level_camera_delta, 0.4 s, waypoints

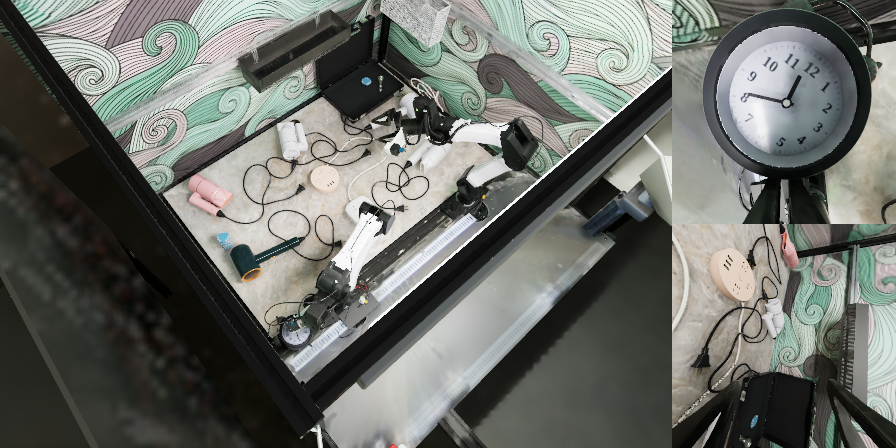R 163 1199 981, -92 36 17, -35 -93 11, 89. L -49 1313 332, -25 95 -16, -52 1 85, 6. Camera 1401, 1 89 45, 100 -1 0

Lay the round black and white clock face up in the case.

R470498420505484510501 L499499499500499501494
